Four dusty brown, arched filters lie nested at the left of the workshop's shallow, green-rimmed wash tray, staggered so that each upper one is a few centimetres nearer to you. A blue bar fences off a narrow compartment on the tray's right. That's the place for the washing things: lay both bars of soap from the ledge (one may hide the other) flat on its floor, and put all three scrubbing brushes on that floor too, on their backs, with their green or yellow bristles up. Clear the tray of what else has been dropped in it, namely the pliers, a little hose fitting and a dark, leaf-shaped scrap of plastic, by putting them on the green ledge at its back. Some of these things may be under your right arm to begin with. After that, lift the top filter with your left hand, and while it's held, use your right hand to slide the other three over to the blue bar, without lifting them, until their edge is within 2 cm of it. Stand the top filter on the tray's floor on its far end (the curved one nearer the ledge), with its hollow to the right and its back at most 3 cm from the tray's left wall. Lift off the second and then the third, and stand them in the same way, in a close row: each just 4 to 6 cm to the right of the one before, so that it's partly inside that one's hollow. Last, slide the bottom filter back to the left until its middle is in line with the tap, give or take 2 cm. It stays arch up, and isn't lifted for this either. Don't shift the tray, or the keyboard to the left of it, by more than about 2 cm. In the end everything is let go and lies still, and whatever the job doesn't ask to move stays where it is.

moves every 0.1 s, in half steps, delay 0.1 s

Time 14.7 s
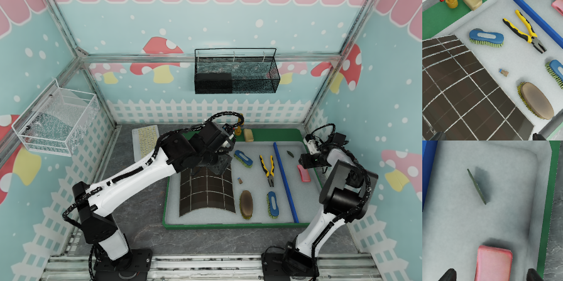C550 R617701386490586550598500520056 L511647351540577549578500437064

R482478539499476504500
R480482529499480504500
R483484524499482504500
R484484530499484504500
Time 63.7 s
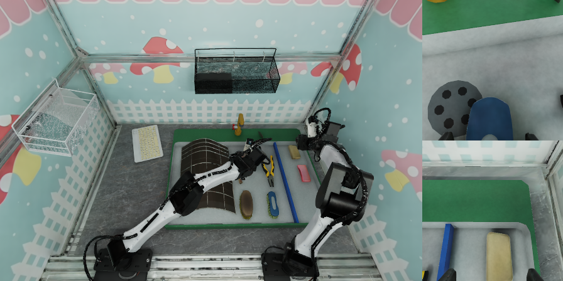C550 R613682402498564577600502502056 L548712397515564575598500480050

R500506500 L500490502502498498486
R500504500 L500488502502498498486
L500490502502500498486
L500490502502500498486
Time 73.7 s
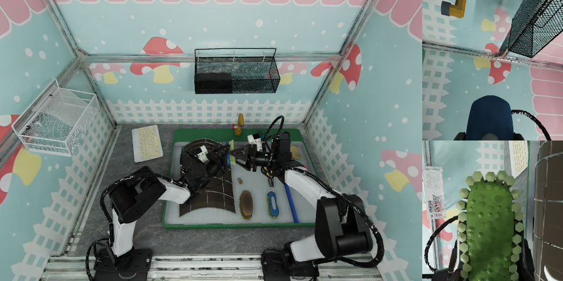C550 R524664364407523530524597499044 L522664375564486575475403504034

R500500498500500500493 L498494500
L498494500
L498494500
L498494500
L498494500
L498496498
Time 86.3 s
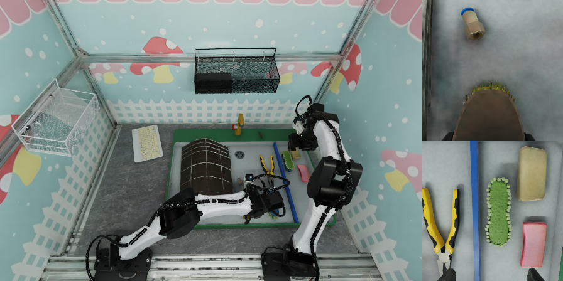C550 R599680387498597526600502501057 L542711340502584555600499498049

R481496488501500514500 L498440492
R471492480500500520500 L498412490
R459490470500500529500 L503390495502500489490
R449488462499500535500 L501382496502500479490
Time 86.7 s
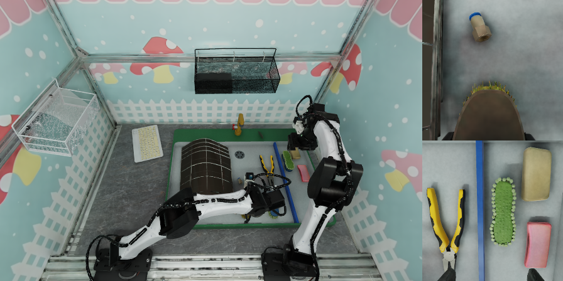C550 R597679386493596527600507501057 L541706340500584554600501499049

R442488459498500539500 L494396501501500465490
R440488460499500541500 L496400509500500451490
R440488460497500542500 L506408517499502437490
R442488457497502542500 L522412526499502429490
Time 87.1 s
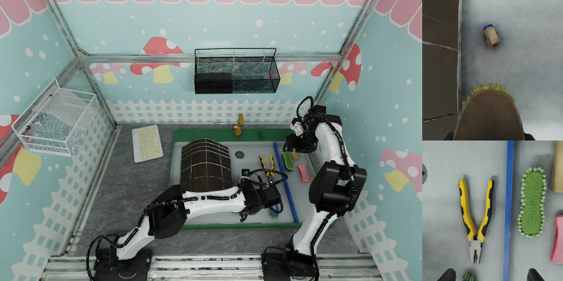C550 R589676381478594527597522502057 L535698339507584554600492500049

R442488459497502544500 L533416530500504424490
R442486457497502544500 L540414526501506422490
R442484459497502544500 L544410523501506420490
R442484461497502544500 L544402523503508420490
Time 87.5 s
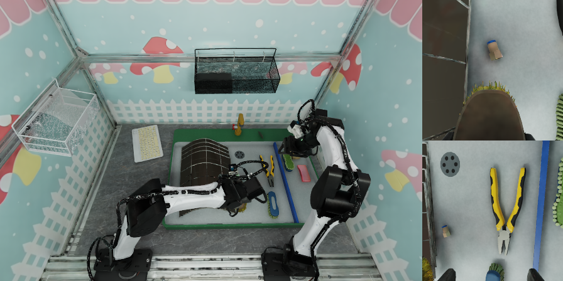C550 R582675376465590527593536501057 L532697343523582553596472502049

R442482461500502545500 L544396525505508417490
R442482461500502545500 L544392525505508417490
R442480461500502545500 L542388526506508415490
R443478465500502545500 L542384524506508415490
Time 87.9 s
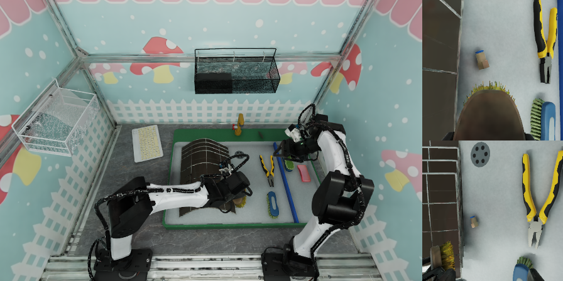C550 R575672370450582527586552500057 L530694347542574552586449504049

R443478465500500545500 L540380522506508415490
R444478467500500545500 L540374522508508412490
R444478467502502545500 L538370523508508412490
R444476467502502545500 L533368521510508412490
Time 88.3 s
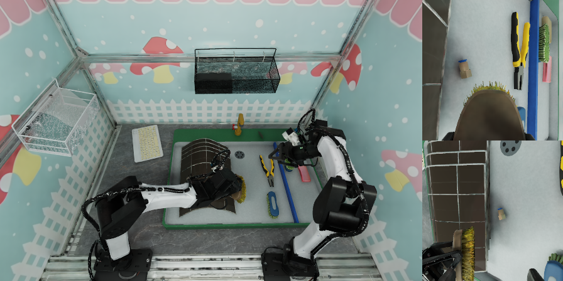C550 R566670364435572526574567499057 L529691351561560553567426507049

R442474468503502544500 L531362522510510412490
R443472472503500544500 L529358520511510412490
R443472472504500546500 L527354519513510411490
R443472472502500547500 L522354516515510411490
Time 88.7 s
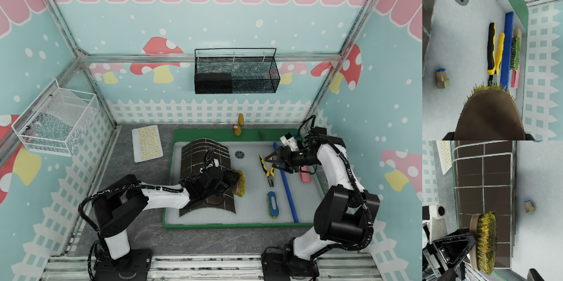C550 R560667359425560528562579497057 L529687356573542554544411509049

R441472472502500547500 L519360514516510413490
R443470472504500546500 L516370515514512415490
R457474483504500536500 L516392507514512433490
R464476485503500534500 L511396502513512438490
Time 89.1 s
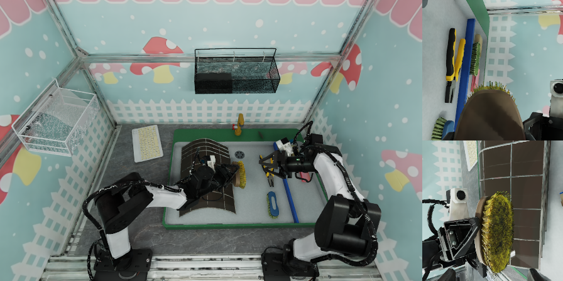C550 R553665354417548528549587497057 L529680359580521556519402509049

R467478489503500532500 L507394496514512442490
R466482483501498533500 L506398499514512442490
R473482488502498526500 L503412495515512454490
R477482491503498524500 L503416493515512458490
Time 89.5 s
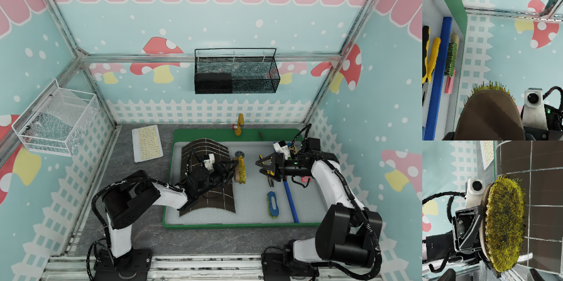C550 R548664352412539529539592497057 L529675362582506557501400509049

R480486492503498522500 L502418489516512460490
R479488488503498522500 L502420491516512460490
R479486488503498522500 L500424492514512462490
R479486488503498522500 L500424492514512462490
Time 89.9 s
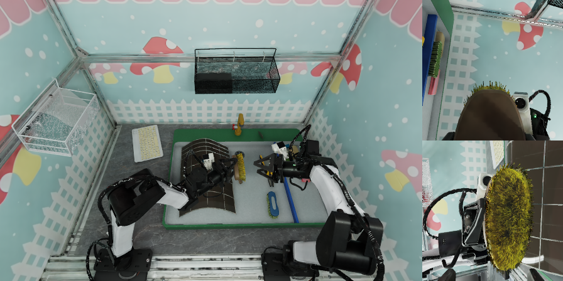C550 R546662350410533530533594497057 L529673363582498557491401509049

R479486490502498520500 L500422490516512462490
R486488493503496516500 L501424487518512468490
R491490498503496514500 L503426485516512472490
R496494499503496512500 L503426485517510476490
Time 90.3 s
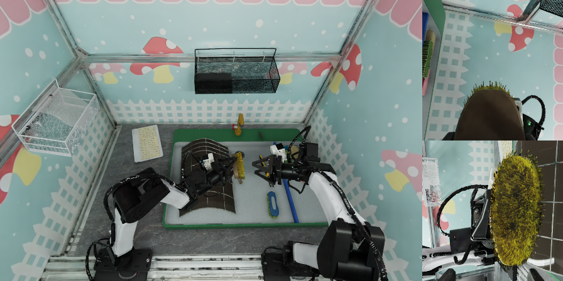C550 R544661349409528530528596497057 L528672364581492558483402509049

R495498497502496510500 L503430485518510478490
R495500497502496508500 L503432485516510480490
R495500495502496508500 L505434485516510480490
R497500495502496508500 L503440487515510482490
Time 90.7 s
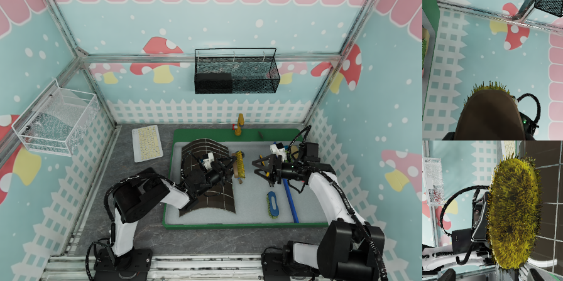C550 R543660349408526530527596497057 L529671363582489557481402508049

R497500497501498506500 L502446489513508485490
L501456494512504487490
L499468496507502492490
L500482498
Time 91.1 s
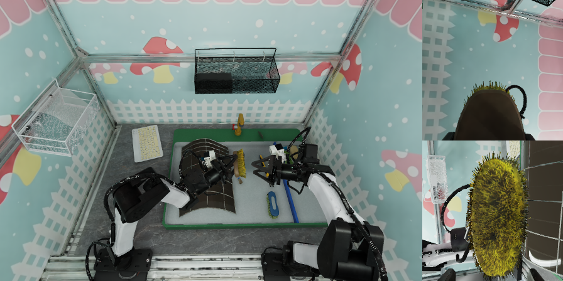C550 R543661349407523529523597498057 L529665362583480553474403504049

L500492500
L498494500
L498494500
L498494500
L498494500
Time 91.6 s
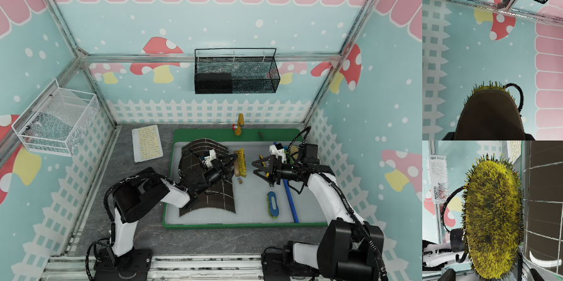C550 R543660349407523529523597498057 L529664362583480552474403504049

hold
hold
L500508502
L500508502
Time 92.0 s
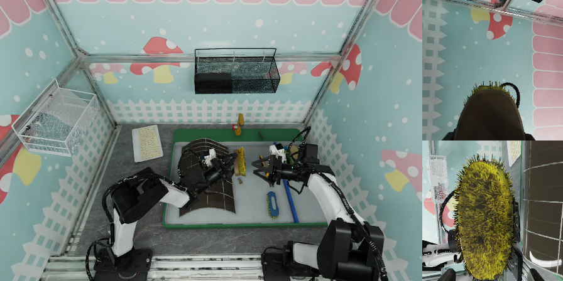C550 R543660349407523529523597498057 L529663362583479552473404503049

L500508502
L500506502
L500504502
hold
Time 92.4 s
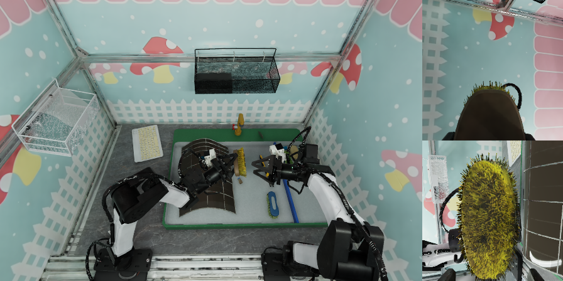C550 R543660349407523529523597498057 L529663362583480552474403504049

hold
hold
R483506506500500498523
R466510512500500498523
R454512516502500498512
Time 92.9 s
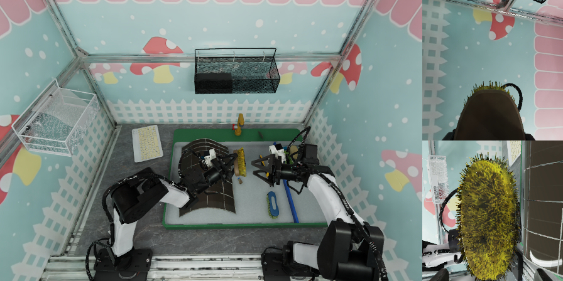C550 R540662348407523528523597497079 L529663362583480552474403504049

R460506525
R470502531506506499500
R484498528506508499500
R487498525506506499500
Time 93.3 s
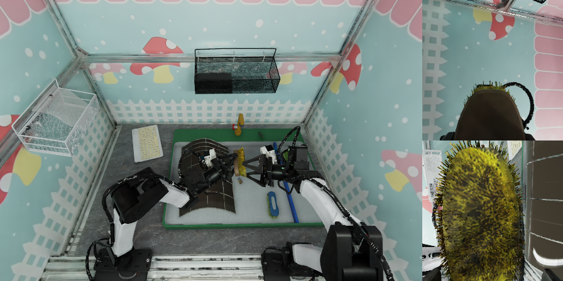C550 R535663349406523526523597497079 L529663362583480552474403504049

R487498523506506499500
R484500520505504497500
R483504518503504497500
R484504520503504497500
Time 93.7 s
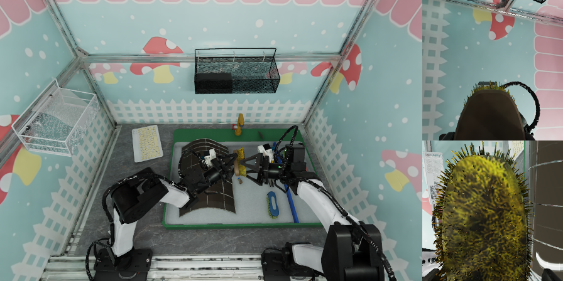C550 R532663350406523527523597497079 L529663362583480552474403504049

R484506520503504497500
R490508519
R496508517
R499508516
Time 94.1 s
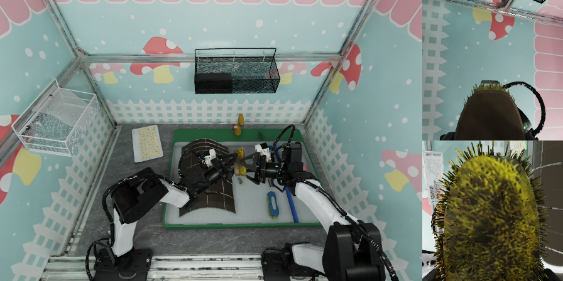C550 R530663351406523527523597499079 L529663362583480552474403504049

R499508515
R499508513
R499510513
R500508510
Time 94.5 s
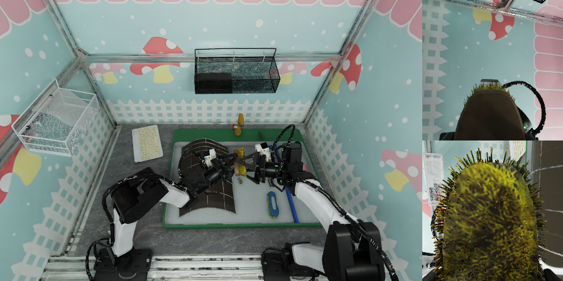C550 R530663352407523528523597498079 L529663362583480552474403504049

R499504506
hold
hold
hold
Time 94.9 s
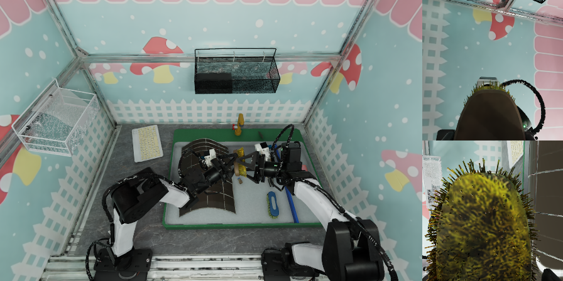C550 R530664353407524529524597499079 L529663362583480552474403504049

R500500500500500500492
R500500500500500500492
R500500500500500500485
R500500500500500500485
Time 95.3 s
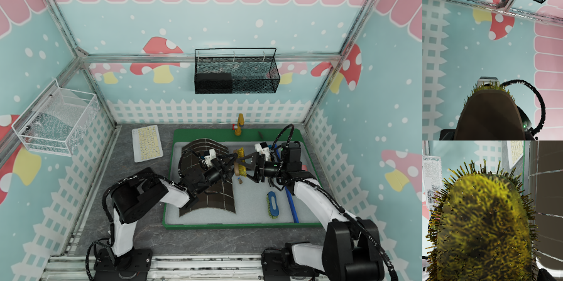C550 R530664353407524529524597499070 L529663362583480552474403504049

R500500500500500500485
R500500500498500500485
R500500500500500500485
R500502498498500500485
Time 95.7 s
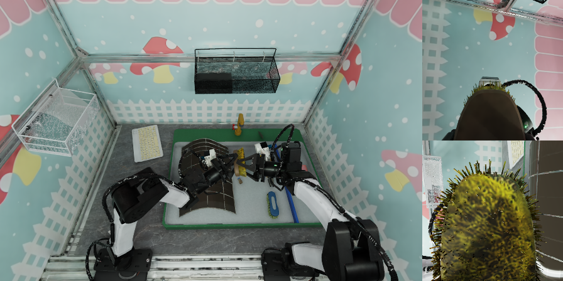C550 R530664353407523529524597499049 L529663362583480552474403504049

R500502498498500500485
R502502498498500500492
R502502498498500500492
R500502498498500500492
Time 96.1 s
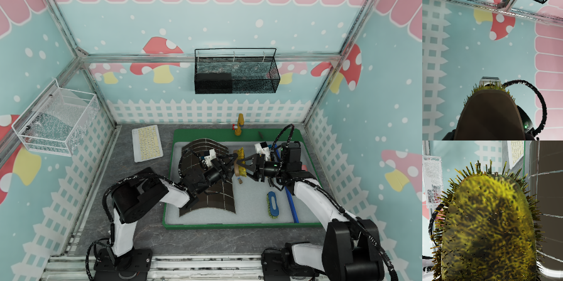C550 R530664353407523529524597499048 L529664362583480552474403504049

hold
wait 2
L500498500502500500524
L500498500502500500524
L500500500500500500517
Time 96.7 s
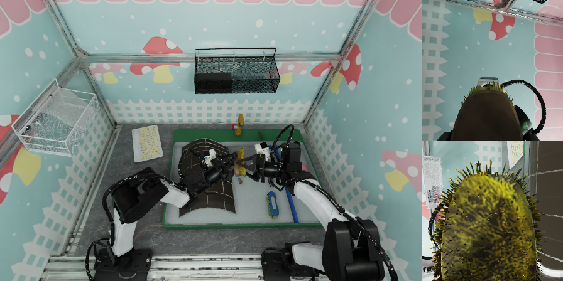C550 R530664353407524529524597498048 L529663362583479552474404503062

R500494502 L500508500
R500492502 L500510500
R500492502 L500510500
R525488494 L474518485
R550484487503500497490 L450524468499500506500
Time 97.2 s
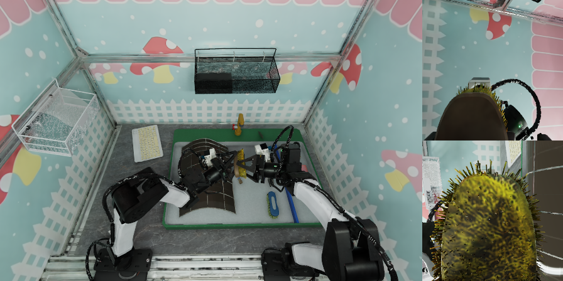C550 R530665352407524529524597496048 L529662362582478552473404503071

R564480482505498497490 L434524459499500506500
R571484476509494486490 L444496461505500515500
R570496464509490476490 L460470468513504522500
R547504463504488481490 L480468476514506519500
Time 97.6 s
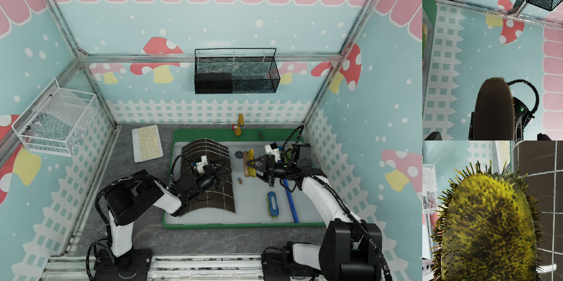C550 R541664353410530533530595496048 L520669358583486554480402506071

R548524457499488476490 L485492479511506532500
R556534457498490470490 L491524479504506548500
R546522467498492474490 L494530481501506543500
R557522469500492471490 L489524480504506546500
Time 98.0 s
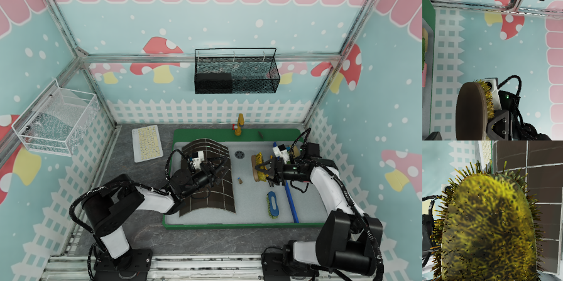C550 R552668349415543531544590497048 L518662356584493553493400499071

R562526464499490467490 L490530482503506553500
R549520471498492474490 L492528483502506545500
R557524471499494469490 L490514484503506544500
R561526468499492467490 L488514484504506548500
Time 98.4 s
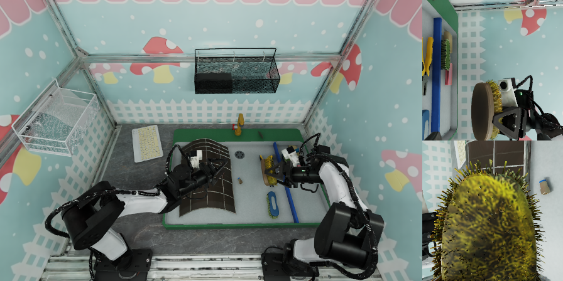C550 R560672347421554531556583498048 L516664355585508553511401498071

R550518475498494474490 L491516486505506540500
R560520475498496470490 L486510485505506542500
R563524472497494468490 L484516483504506548500
R552516476496494474490 L486512485505504540500
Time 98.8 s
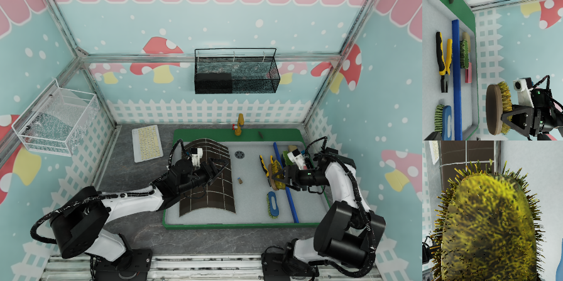C550 R568675344430565530568573499048 L515665354583522551529404495071

R560520475496496472490 L484506483507504541500
R563524472495494468490 L480510482506502548500
R552518474494496475490 L484510483505502540500
R560522475496496472490 L481504480507504543500
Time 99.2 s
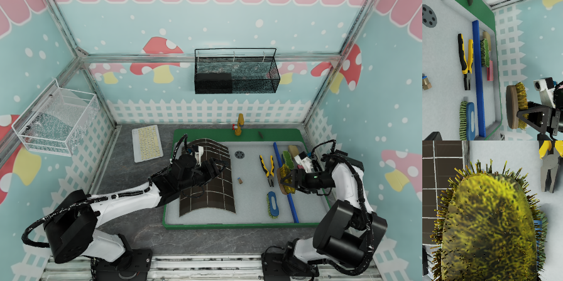C550 R580680341443577530580560499048 L514666353577538551548413492071

R566524473497494468490 L475508481506504548500
R555518478496496474490 L480506482505504540500
R561522479498496470490 L477502480507504543500
R567526477497494466490 L473508479506502548500
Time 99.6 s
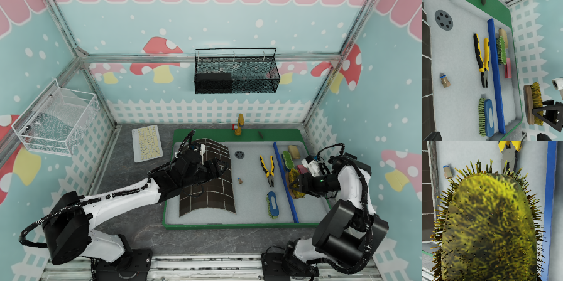C550 R587683339453583529587549499048 L512666352571549551561421490071

R555520480498496474490 L477506480507502540500
R560526477498496470490 L474506483507502543500
R565532471497496468490 L469516482505502552500
R552526474496496474490 L474516485503502544500
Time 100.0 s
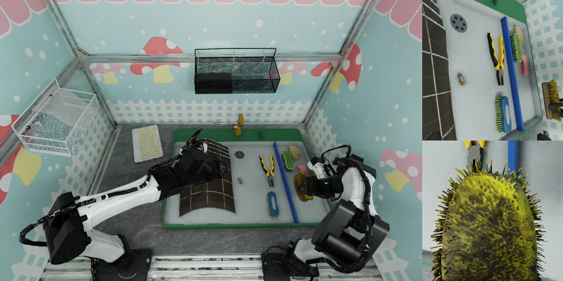C550 R597686338466590528593536499048 L511664351563558552573433487071

R562524474498496470490 L474518485504502546500
R569524477499496466490 L468526482504502554500
R554522476498496472490 L472524484504502546500
R558526477499496467490 L470518484504502548500
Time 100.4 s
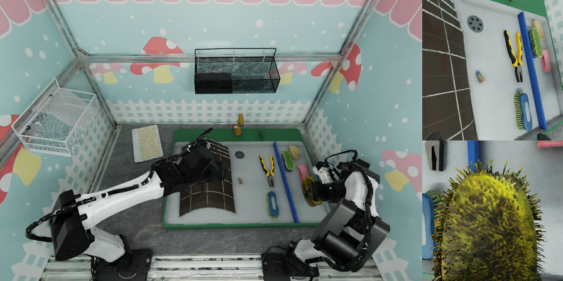C550 R606691334479594527597522499048 L509664349552567553584448484071

R565530478501496465490 L464520483506500554500
R559550479499498469490 L464516483507500560500
R548560485501498475490 L464516483506502558500
R533554493500496482490 L460518484505500552500
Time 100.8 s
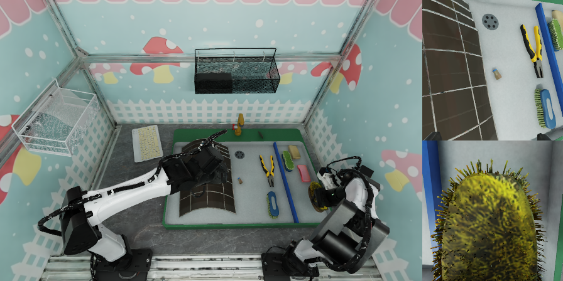C550 R614697331492596526600509500048 L509664348538574555592466481071

R524548497501498487490 L459518489504500546500
R518542500500498492490 L463514488505500540500
R512540499 L467512489503500534500
R507536496 L471508490502500530500
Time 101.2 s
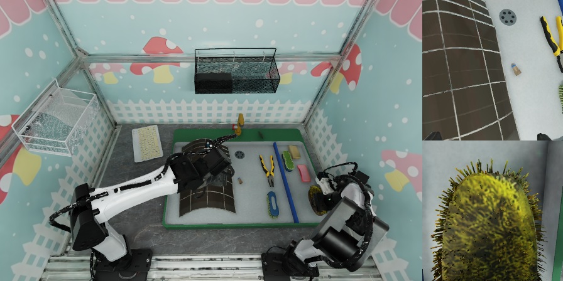C550 R616704331497596526600503501048 L506665347526579556597482481071

R505530497 L476508491502500526500
R505528495 L477506491503500524500
R503526495 L477506491503502522500
R501526494 L479506490502502520500
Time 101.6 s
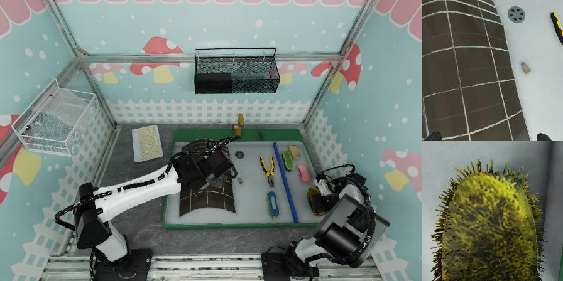C550 R617708332498596527600502501048 L505665347520580557598490481071

R500526492 L480504492502500520500
R500520492 L482504494502500518500
R500514492 L484504493501500516500
R500510492 L484504493501500514500
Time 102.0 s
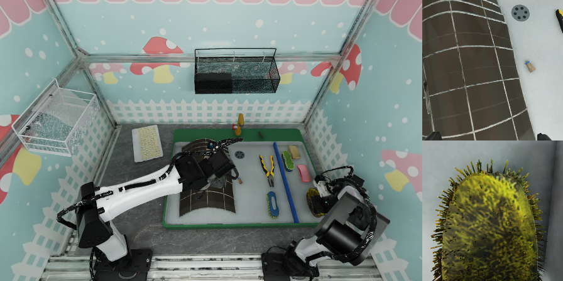C550 R617711332498596527600502501048 L504665346517580557598493480071

R498508490 L484504493501500514500
R498508490 L489504494500502510500
R496506493 L491504496502502508500
R499504494 L493502497
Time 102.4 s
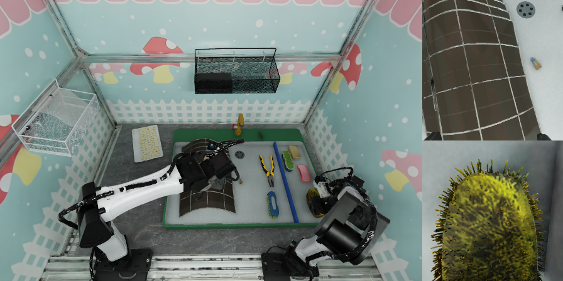C550 R617712331498596526600502501048 L502666346513581557598499480071

R497502497
hold
hold
hold
